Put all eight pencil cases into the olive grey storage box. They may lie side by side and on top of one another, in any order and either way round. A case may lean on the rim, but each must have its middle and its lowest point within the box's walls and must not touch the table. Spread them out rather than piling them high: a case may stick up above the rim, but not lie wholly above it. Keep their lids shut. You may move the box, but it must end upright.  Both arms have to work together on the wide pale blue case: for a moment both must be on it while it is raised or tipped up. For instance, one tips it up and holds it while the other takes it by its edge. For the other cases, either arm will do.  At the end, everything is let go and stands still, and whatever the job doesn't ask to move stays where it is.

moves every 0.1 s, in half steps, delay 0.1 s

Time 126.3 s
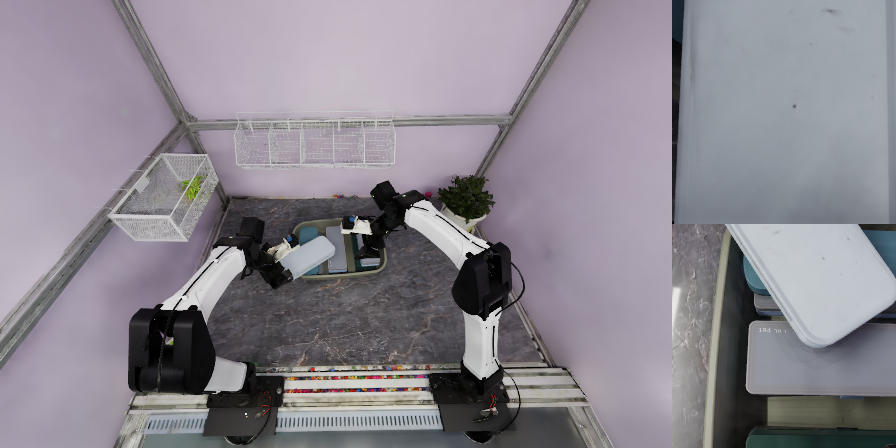C551 R511665361439579495491499600089 L454677349535590525556501417088

R499502496 L544478528504564483490
L542480520502556483490
L541480514501548481490
L538480513501544481490
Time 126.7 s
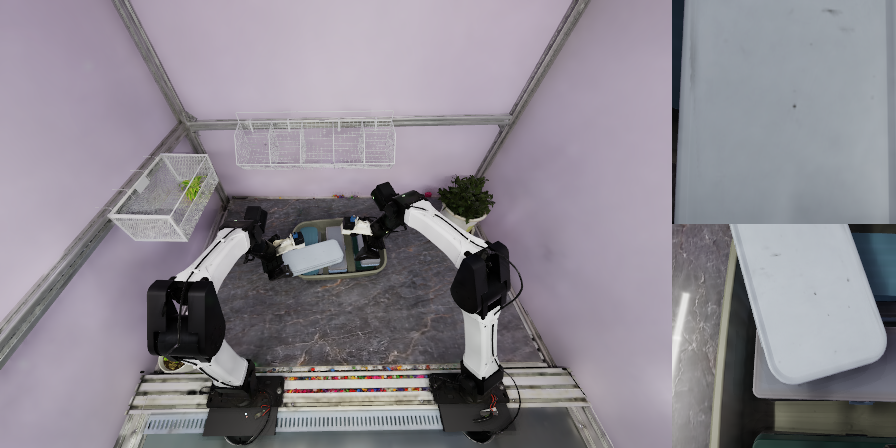C551 R511665361437578493490501600089 L456677353541590514532500405088

L538482513499540482490
L539482515499540482490
L536482512499534482490
L536484503498524482490
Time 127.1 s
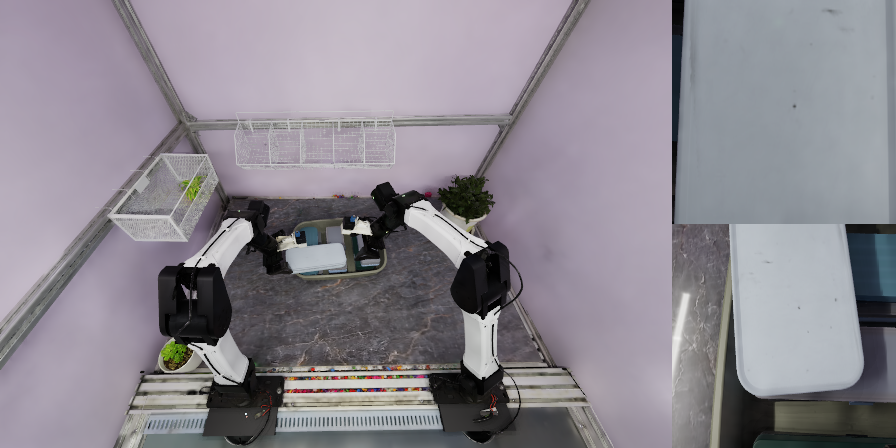C551 R511665361437578493490501600089 L457677356543590508515501401088

L534484497498514482490
L532482498498510482490
L533482502498506482490
L534482504498506482490
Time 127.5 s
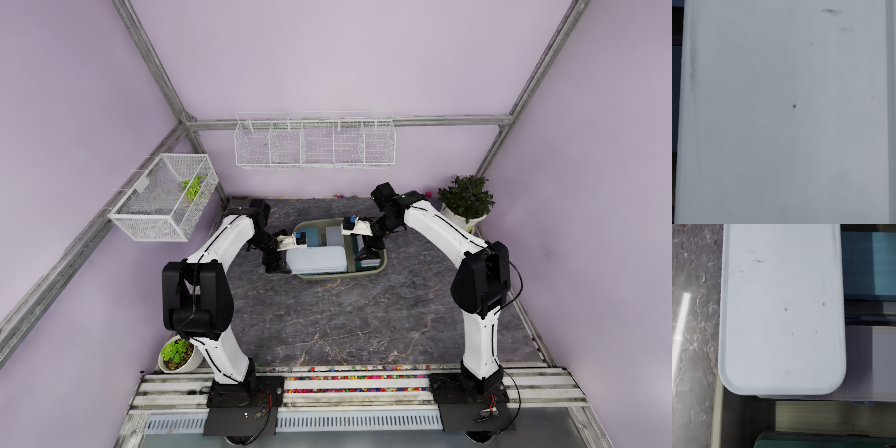C551 R511666361438578493490501600089 L458676355544590505511500401088

L530486503498504482490
L522490498499502486490
L518494498498502490490
L512496499499500494490
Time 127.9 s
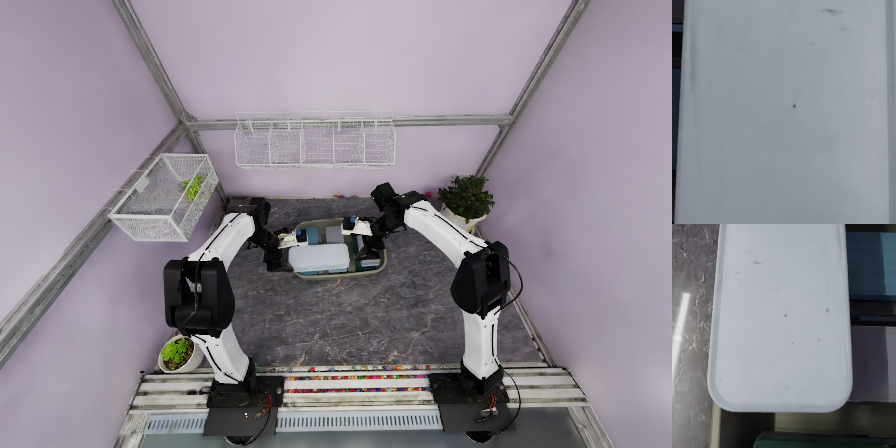C551 R511666361438578493490501600089 L460675356549587504510499400088

L506498500
hold
hold
hold
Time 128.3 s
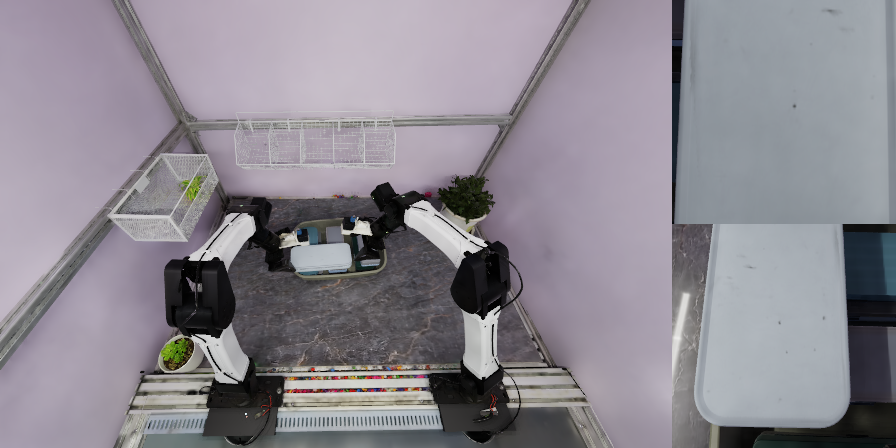C551 R511666361438578493490501600089 L461674356551586503509499400088

hold
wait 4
R498520499
R495540497
R495546495
